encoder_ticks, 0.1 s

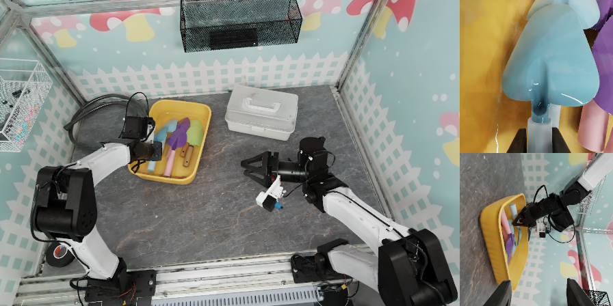R joints 15 66 29 16 -59 -108, 252 -91 200, 26 95 -19, 6 18 98, 49. L joints -11 106 66 -20 -2 -2, 433 230 45, 48 -6 -87, -12 -99 0, 20. Camera -82 -26 845, 52 -2 -85, -8 -100 -2
2216,2802,2381,2227,1373,819,49,1921,3257,2804,1816,2025,2022,20

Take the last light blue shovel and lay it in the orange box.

2216,2802,2381,2227,1373,819,50,1919,3263,2790,1849,2027,2006,0
